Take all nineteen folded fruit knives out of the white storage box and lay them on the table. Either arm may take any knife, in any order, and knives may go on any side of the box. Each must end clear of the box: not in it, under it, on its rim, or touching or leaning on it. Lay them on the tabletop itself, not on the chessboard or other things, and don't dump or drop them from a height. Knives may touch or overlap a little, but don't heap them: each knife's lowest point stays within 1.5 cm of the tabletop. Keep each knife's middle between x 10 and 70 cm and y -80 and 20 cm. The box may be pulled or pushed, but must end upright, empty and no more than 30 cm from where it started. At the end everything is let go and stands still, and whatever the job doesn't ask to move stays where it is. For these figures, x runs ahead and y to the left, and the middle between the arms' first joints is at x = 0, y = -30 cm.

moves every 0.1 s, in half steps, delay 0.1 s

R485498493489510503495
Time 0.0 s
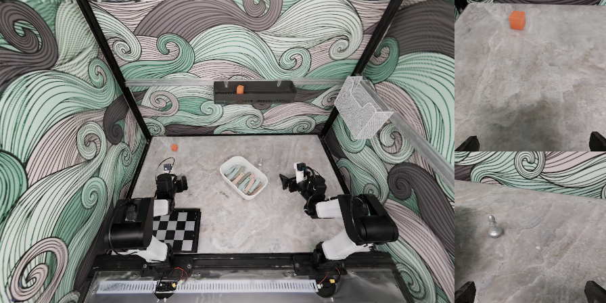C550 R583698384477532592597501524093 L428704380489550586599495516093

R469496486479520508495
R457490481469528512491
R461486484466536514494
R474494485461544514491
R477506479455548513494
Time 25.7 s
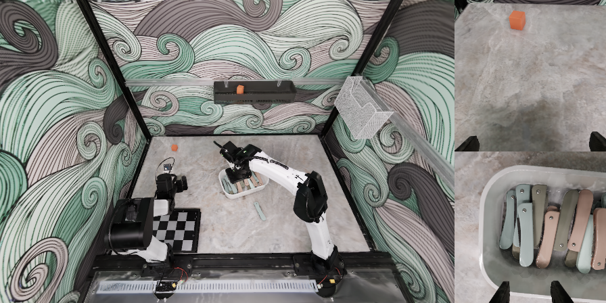C550 R515691370494597523592497538035 L428704380489550586599495516093

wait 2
R500494500
R499494502
R499494502
R499494502
R499494502
R499494502
R499494502
R499494502
R499494502
R499494502
R500494500
R494520510500498500500
R486546520
R482574526497498498500
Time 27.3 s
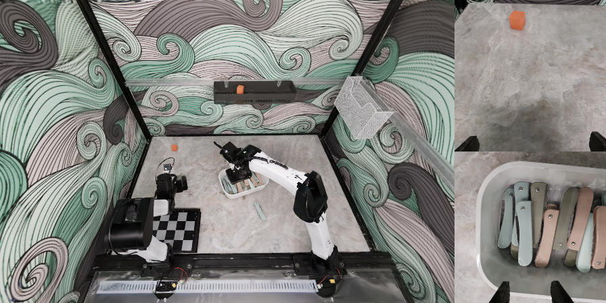C550 R516692369495597523592496538035 L428704380489550586599495516093

R481602528493496496500
R485604521491496495500
R489598514493496496500
R491590511
R494580510
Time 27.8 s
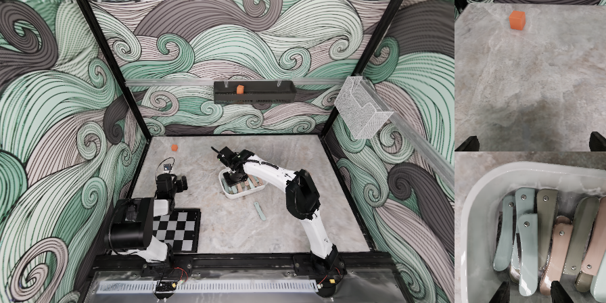C550 R513703372496597522592495539035 L428704380489550586599495516093

R496578507
R497562505
R497546505
R498538503
R502536501
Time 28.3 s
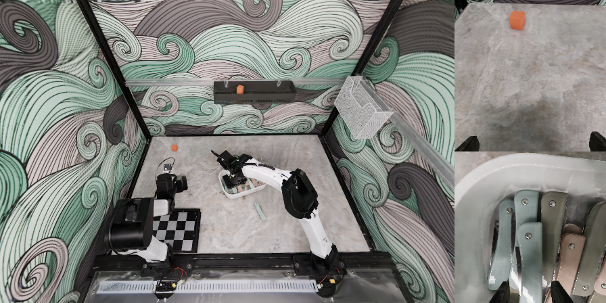C550 R512710373495597523592496540035 L428704380489550586599495516093

R503536499494500499500
R504538498494500499500
R505534499494500499500
R505524499
R500508500497500501465
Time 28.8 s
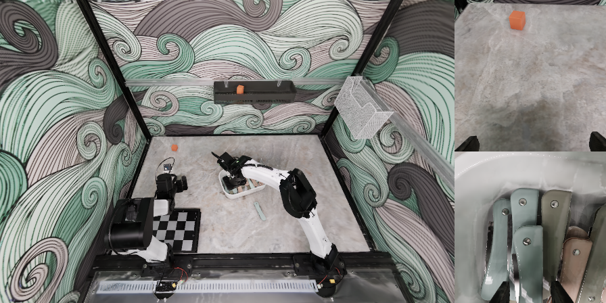C550 R512713373495598521592496540035 L428704380489550586599495516093

R498504499498500499465
R501504498499500497479
R501502498499500497479
R501484498499500497479
R500464496
R511434497
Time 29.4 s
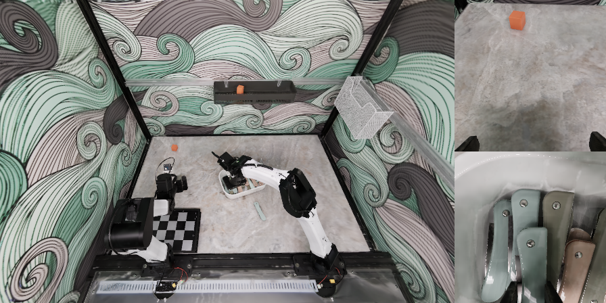C550 R512714373495598521592497540022 L428704380489550586599495516093

R522404499
R537388485
R553378471
R555376459506500506490
R552382452506498506490
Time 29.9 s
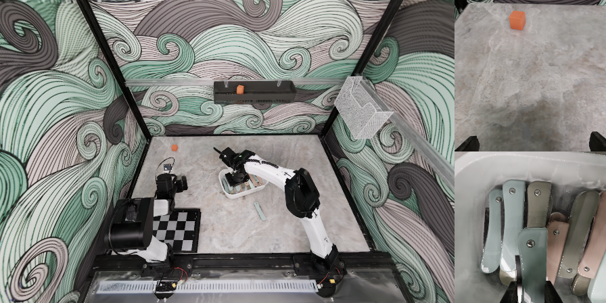C550 R517704372497598519592495540022 L428704380489550586599495516093

R535416465504498505490
R520448479
R512468488
R508474491
R507472492
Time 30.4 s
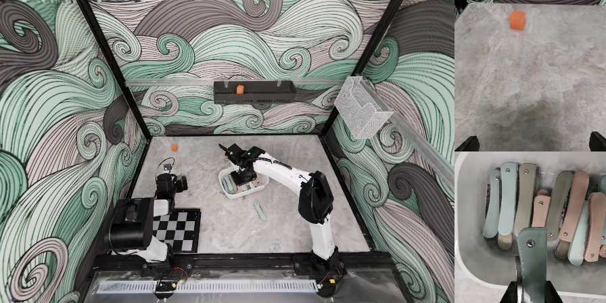C550 R521695367496598519591495540022 L428704380489550586599495516093

R507472492
R506472494
R504472498504500505490
R500480500
R500490500
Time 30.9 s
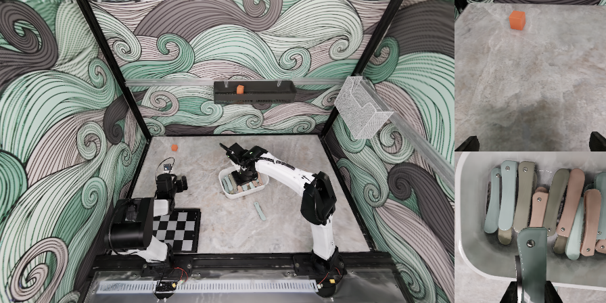C550 R522692366496598520591495540022 L428704380489550586599495516093

hold
R500506500
R499506502
R499504502
hold
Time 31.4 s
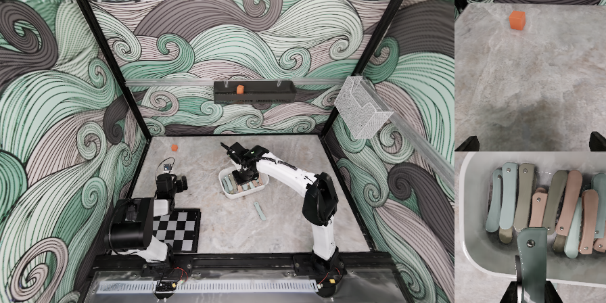C550 R523691366495598521591496540022 L428704380489550586599495516093

R499504502
R499502502
R499502502
R496502502
R496502502
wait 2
R513502475498504499490
R526502448498508499490
R526498448498508499490
R525484443502510501490
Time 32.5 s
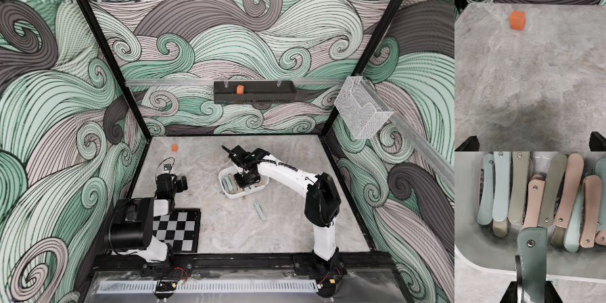C550 R526694362498598518592495539022 L428704380489550586599495516093

R518480439504510505490
R529494424502510501490
R533510426502512501490
R530522434503514502490
R528530442504514500490
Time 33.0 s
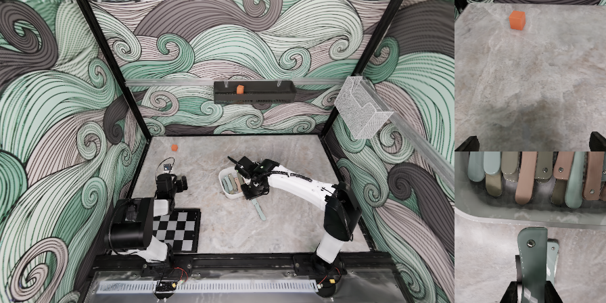C550 R533695348498599516594496535022 L428704380489550586599495516093

R520546456504514500490
R512556468506512501490
R507552481506510501490
R501556491508508502490
R492556502511506504490
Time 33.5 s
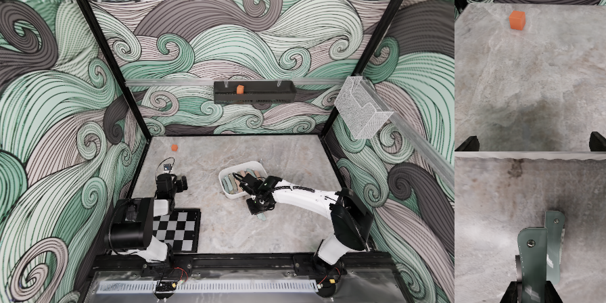C550 R538706338501599513595495530022 L428704380489550586599495516093

R491558507510504503490
R490558508508502502490
R489548510506502501490
R493540508507502500490
R494524506505502499514
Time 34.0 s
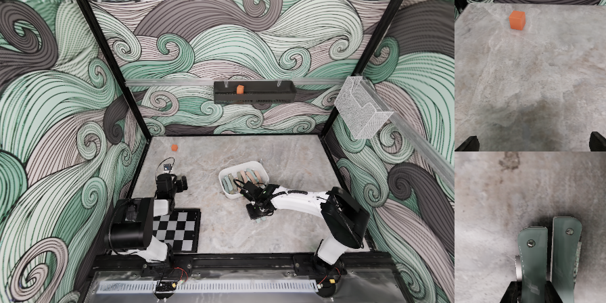C550 R538717337498599515596497529022 L428704380489550586599495516093

R497514505504502498509
R498508503504502498508
R502508501
R503504499501502494500
R505502499501502494500
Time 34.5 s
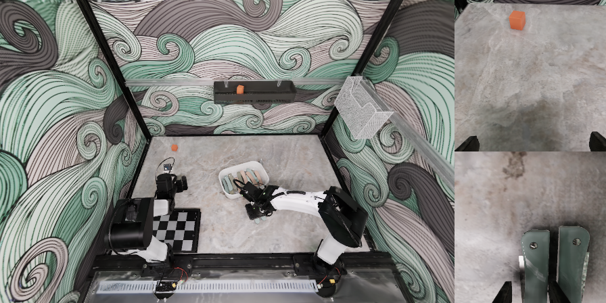C550 R537718338496598517596498529031 L428704380489550586599495516093

R507474497501502494500
R505448499501502494500
R503408511502500497500
R502376524
R507372554505496499505
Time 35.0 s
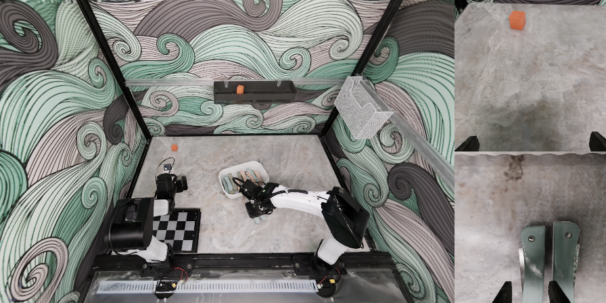C550 R536712339498599517596497528031 L428704380489550586599495516093

R519386570505492496505
R530426579502490492500
R528460573499486490500
R522488565495484490500
R516496566495484492500
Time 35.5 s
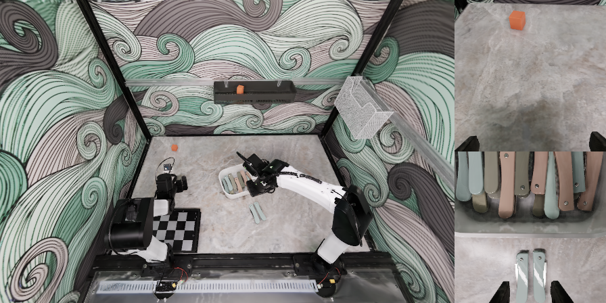C550 R537693356495597524596498529035 L428704380489550586599495516093

R509490566498484496500
R503488560500486500500
R502492536498488499500
R500494528498490499500
R499496525497492498500
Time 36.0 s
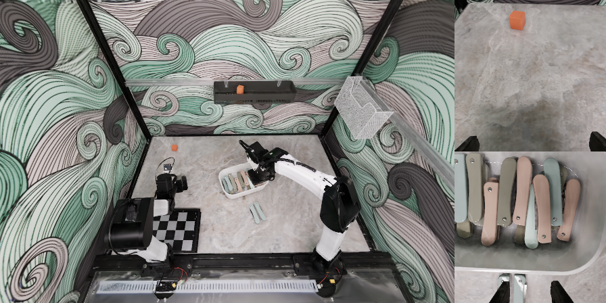C550 R540692368496597525594496534035 L428704380489550586599495516093

R499494529497492501500
R501496529497494501500
R502498520
R500496516
R500496516
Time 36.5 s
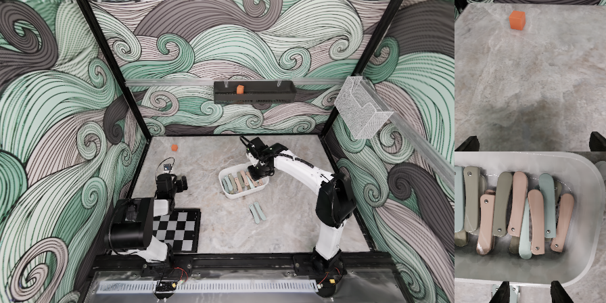C550 R540691374495597525593495537035 L428704380489550586599495516093

R499496518497496501500
R500498519
R501500514
R500500507
hold
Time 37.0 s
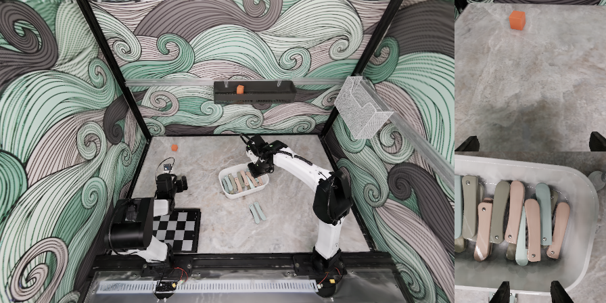C550 R540691377495597525592495538035 L428704380489550586599495516093

hold
hold
hold
hold
hold
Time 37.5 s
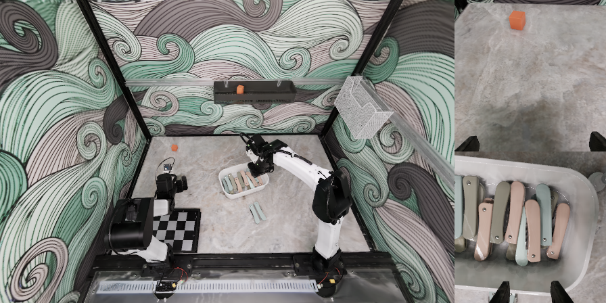C550 R540691377494597524592496538035 L428704380489550586599495516093

hold
hold
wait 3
R497518510
R495538520498498499500
R491562530497498498500
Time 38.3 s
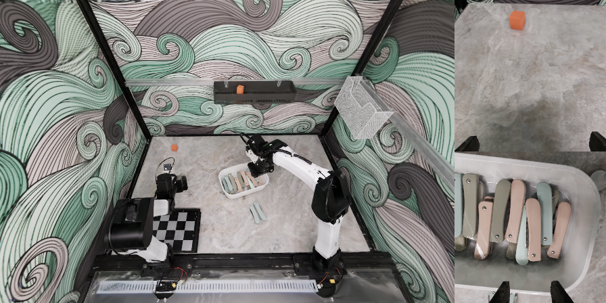C550 R540692377495597523592496539035 L428704380489550586599495516093

R490580536496498500500
R490556529
R489548526
R489546522505500503500
R492556516
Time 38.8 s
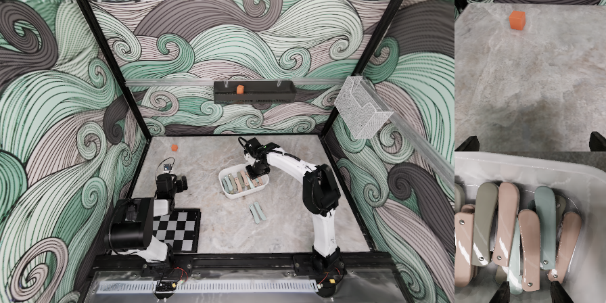C550 R539704382496598519592496539035 L428704380489550586599495516093

R498568508
R502562501
R499546502
R501526503
R501516503
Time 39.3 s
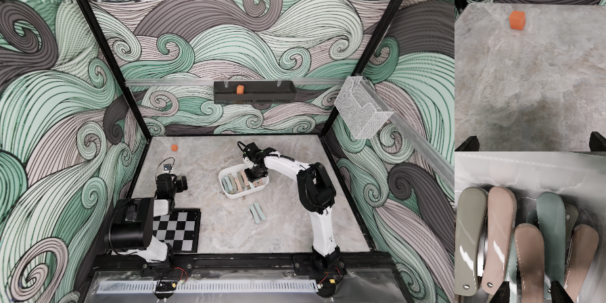C550 R539713383496598519592496539035 L428704380489550586599495516093

R502514501
R504514498
R503514495
R504514493
R503512495
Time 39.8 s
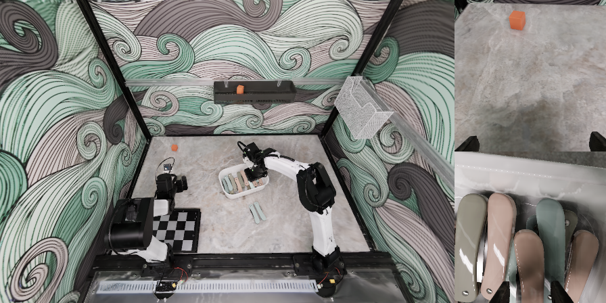C550 R538713384495598521592496539035 L428704380489550586599495516093

R502508497
R502506497500500500465
R502506497498500499465
R508504495498500496479
R508504495498500496479
